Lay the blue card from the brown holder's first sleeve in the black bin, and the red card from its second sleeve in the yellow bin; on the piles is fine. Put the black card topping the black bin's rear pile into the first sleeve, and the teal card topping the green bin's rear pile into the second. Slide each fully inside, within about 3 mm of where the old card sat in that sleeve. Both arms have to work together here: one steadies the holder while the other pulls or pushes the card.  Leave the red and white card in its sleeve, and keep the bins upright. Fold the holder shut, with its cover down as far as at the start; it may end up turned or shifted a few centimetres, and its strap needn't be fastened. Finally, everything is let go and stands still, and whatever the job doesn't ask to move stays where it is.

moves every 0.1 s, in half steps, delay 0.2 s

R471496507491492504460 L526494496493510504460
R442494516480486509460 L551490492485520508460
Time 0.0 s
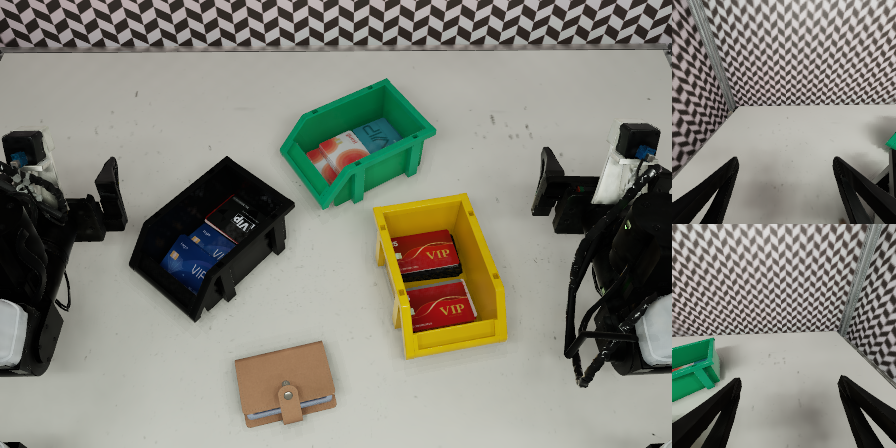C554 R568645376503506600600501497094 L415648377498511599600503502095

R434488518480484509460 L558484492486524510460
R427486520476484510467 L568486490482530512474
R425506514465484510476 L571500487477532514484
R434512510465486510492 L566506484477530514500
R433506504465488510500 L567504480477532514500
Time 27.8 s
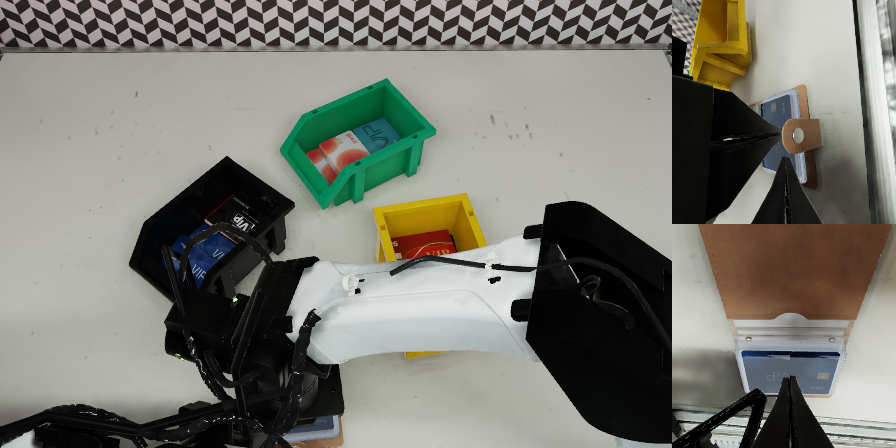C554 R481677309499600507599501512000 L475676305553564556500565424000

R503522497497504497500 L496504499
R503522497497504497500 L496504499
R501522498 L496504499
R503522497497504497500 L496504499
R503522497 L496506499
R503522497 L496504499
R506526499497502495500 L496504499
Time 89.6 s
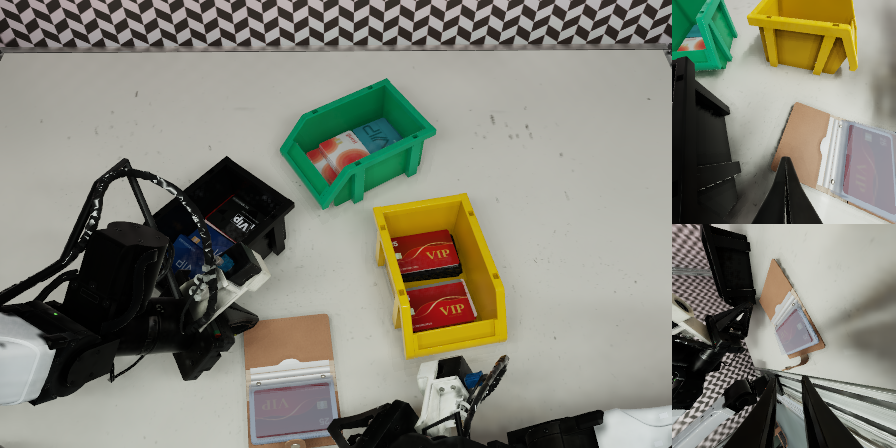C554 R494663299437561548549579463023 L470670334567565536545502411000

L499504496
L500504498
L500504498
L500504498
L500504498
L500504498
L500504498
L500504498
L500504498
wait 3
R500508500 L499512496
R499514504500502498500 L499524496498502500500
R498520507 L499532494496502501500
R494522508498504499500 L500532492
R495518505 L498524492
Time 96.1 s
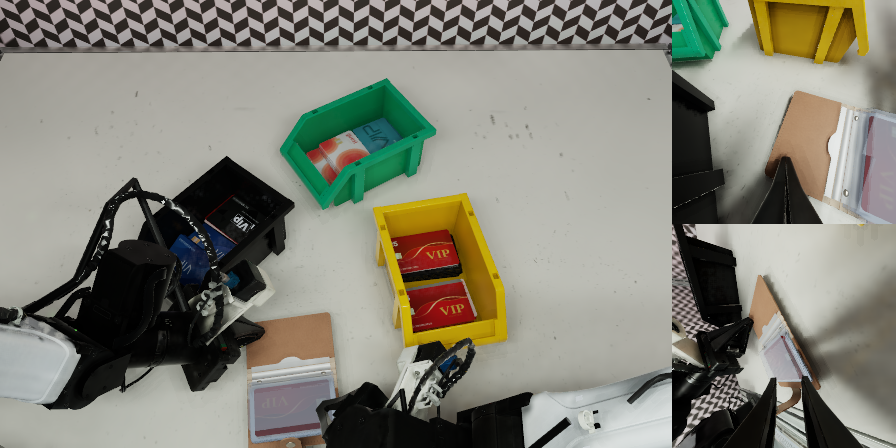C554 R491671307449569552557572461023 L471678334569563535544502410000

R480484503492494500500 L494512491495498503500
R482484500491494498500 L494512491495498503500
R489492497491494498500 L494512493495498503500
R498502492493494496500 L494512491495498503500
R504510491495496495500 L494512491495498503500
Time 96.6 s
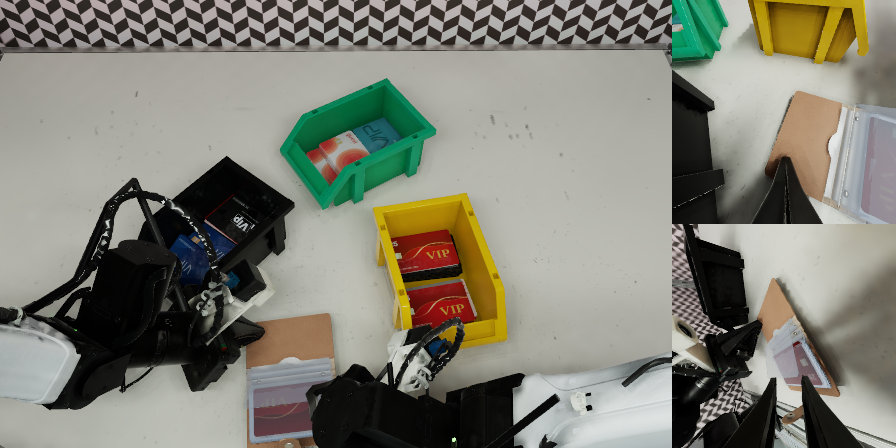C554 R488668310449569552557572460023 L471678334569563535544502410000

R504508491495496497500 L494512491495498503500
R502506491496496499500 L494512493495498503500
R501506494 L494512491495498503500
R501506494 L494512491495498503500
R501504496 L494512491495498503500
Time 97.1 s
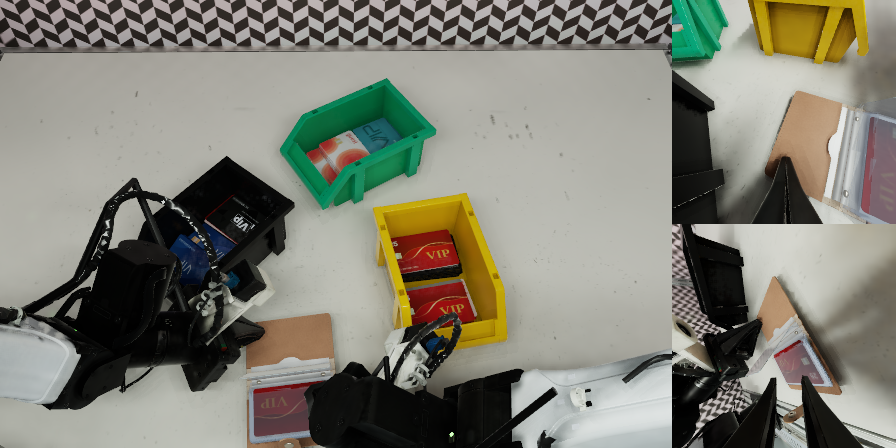C554 R488668310450570550558571460023 L471678334569563535544502410000

R503504497 L494512493495498503500
R504504499 L494512493495498503500
R504502501 L494512491495498503500
R504502501 L494512491495498503500
R504502501 L494512491495498503500
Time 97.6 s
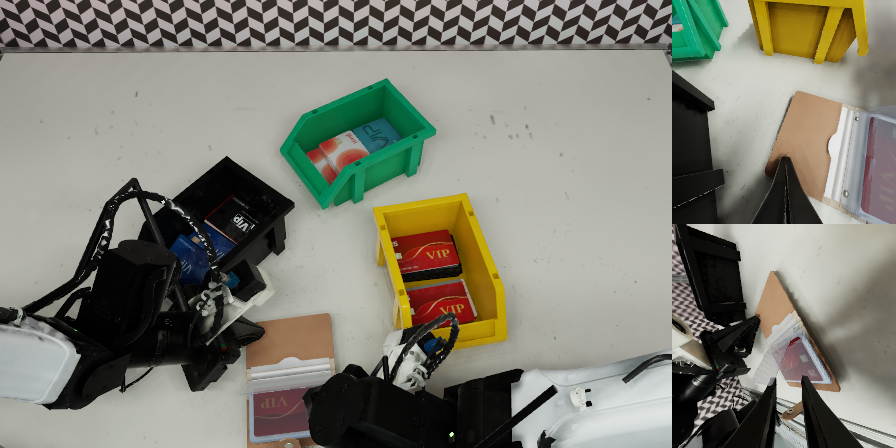C554 R488668309449571548559570460023 L471678334569563535544502410000

R504502499 L494512491495498503500
L494512493495498503500
L494512491495498503500
L494512493495498503500
L494512491495498503500
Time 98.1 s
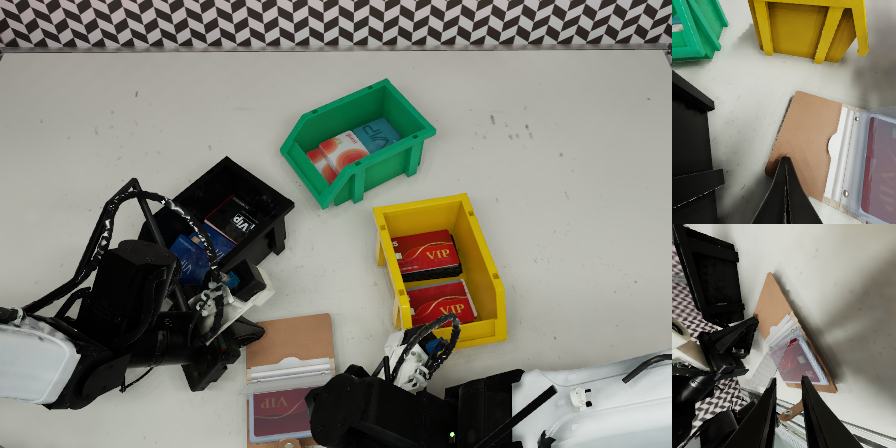C554 R488669309449571548559569459023 L471678334569563535544502410000

L494512491495498503500
L494512493495498503500
R494492510498502499489 L494512493495498503500
R490488517497504495489 L494512493495498503500
R485482522494506491483 L489492488495498503500
R481478525493508489488 L486474483495498503500
R485486524492508485500 L480458476497500505500
R493496522491510480500 L483442481
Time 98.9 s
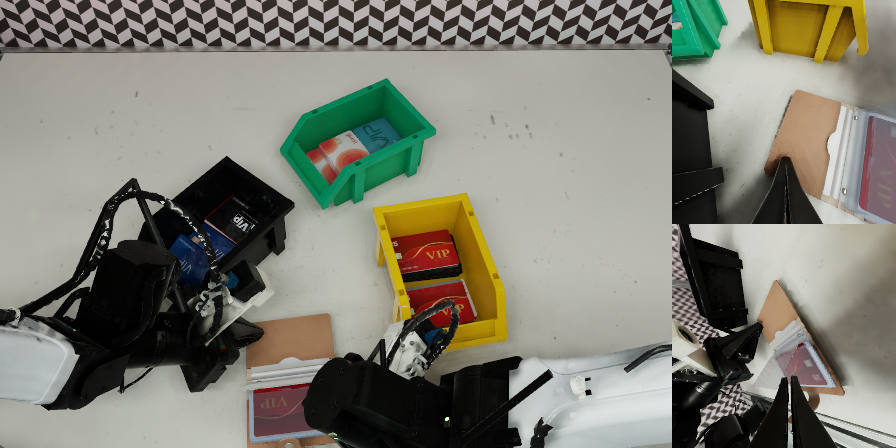C554 R487666312452572549559568457001 L470678333568565533544500410000

R495500524490512476500 L477432483515504501500
R496502526489514472500 L471426480523506503500
R501506529489516472500 L468424477530508503500
R505510530489516470500 L464430472530510505500
R509518531490516476500 L479450472531512511500
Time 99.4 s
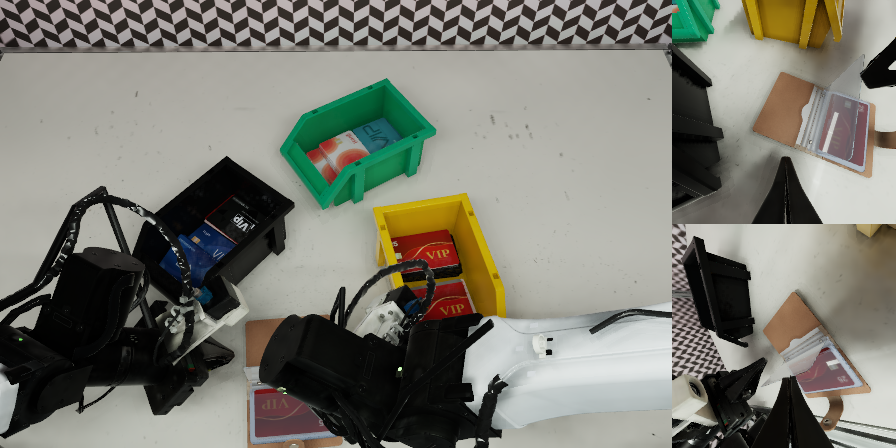C554 R484662318463579549563560451000 L462672323564570531543500410000

R511522530491516482500 L494464477534514514500
R509528529492516483500 L510468483539516515500
R505528528492514485500 L514470488543516514500
R494526528494510483500 L514464497546512511500
R493526529495508481500 L515458503547508509500
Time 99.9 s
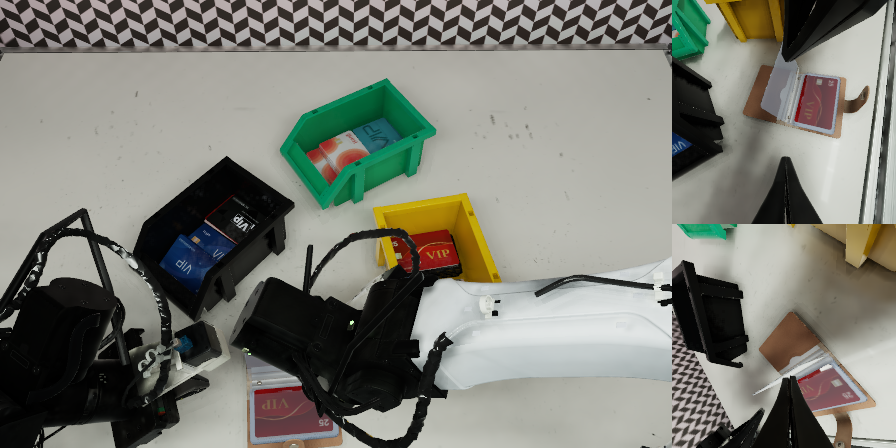C554 R485665324477585548565550443000 L458668313560573532531515406000

R490528525494506477500 L518456506549508507500
R491532523494506477500 L523454509548504503500
R496534519494504477500 L530456515545502499500
R500538518494502477500 L538454520544500495500
R501538514494500477500 L544454522544498494500
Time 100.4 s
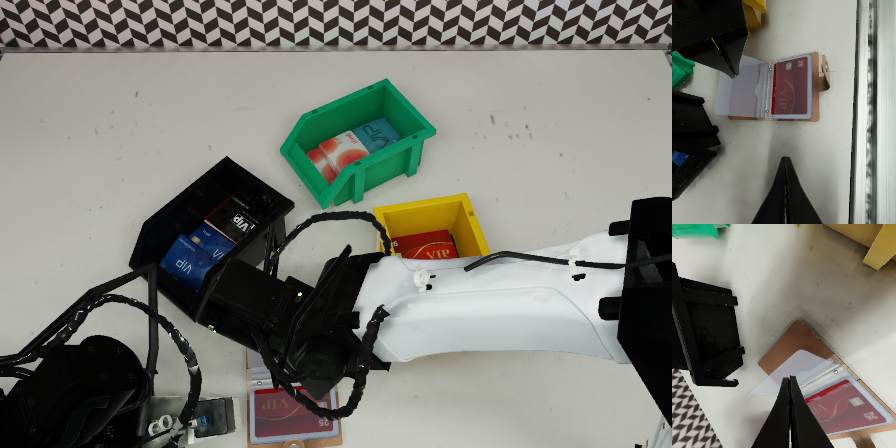C554 R482669329487588546567542439000 L458670305553576537510538408000

R498538511495498479500 L553452522543498490500
R499528506496498484500 L556444526534496479500
R501524506497498486500 L559438525530494472500
R503522505498498490500 L562436520525494469500
R501524506496498491500 L564442511524500472500
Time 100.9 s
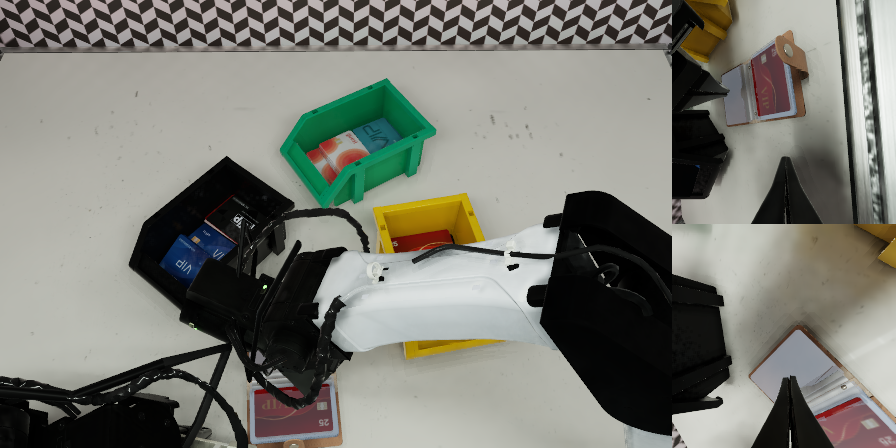C554 R481674330494590543571534438000 L458674304543577546492554416000

R501524504496500491500 L562442510520498471500
R499526502496500493500 L561438512514496464500
R498528500497500495500 L559438513511494460500
R498526500 L556438511507494461500
R498524500 L556440509505494462500
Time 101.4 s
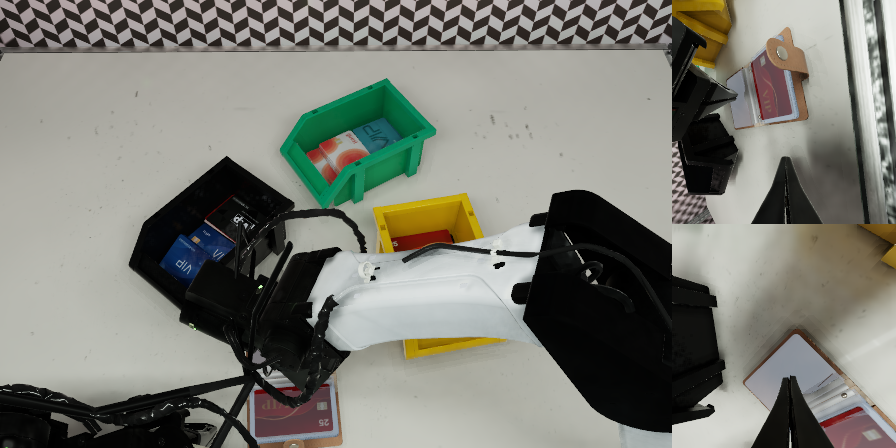C554 R481676331496590543572532439000 L460674304541575552487561422000

R500524500 L553442508505496462500
R502524500497500495500 L551446506504496464500
R502522500497500495500 L544452504503496468500
R502518500 L536462504503498477500
R502516500 L529470501502498481500
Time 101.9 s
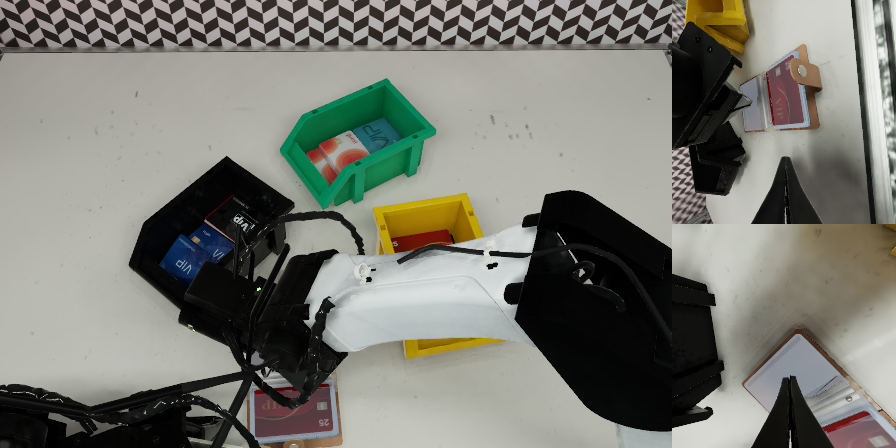C554 R481677331496590543572532439000 L462671305546570554493564423000

R504516499 L519480502501500487500
R504516499 L510490500
R504516499 L504498499
R504516499
R504516499
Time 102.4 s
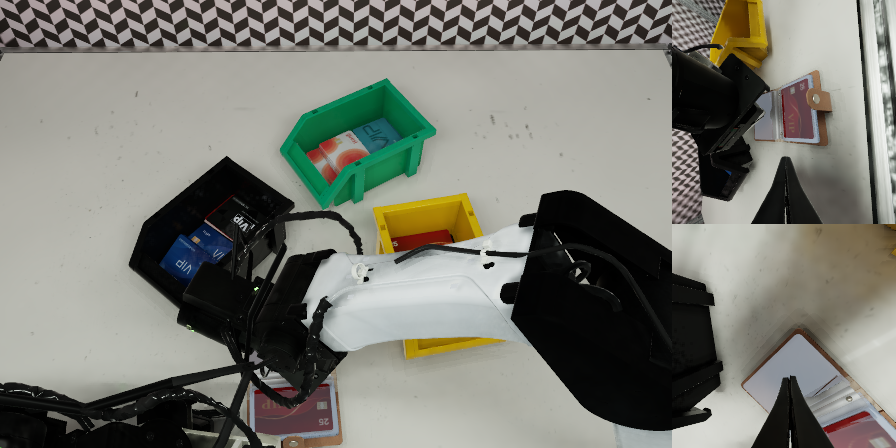C554 R481677331497590543572532439000 L467666305552565556500565424000

R504516499
R504516499
R504516499
R504516499
R504516499
R504516499
R504516499
R504516499
R504516499
R504516499
R504516499
R503516497 L510512500
R504516499 L520522497499504502500
R504516499 L530532497
R504516499 L538534495500506498500
R504516499 L530534497499504494500
